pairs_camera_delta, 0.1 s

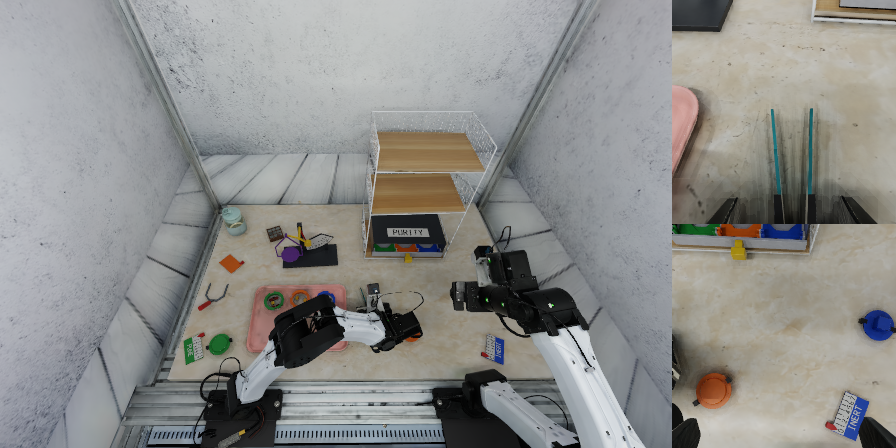R 344 175 713, 0 14 99, 100 -1 0, 93. L 107 269 928, -14 -22 97, 99 -10 12, 55. Camera 890, 0 -66 -75

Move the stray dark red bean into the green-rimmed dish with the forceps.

R: position x=+0 y=+0 z=+0 | L: position x=+3 y=+1 z=+4 rotation rx=+0.3 ry=+0.8 rz=-0.7 grip=-1
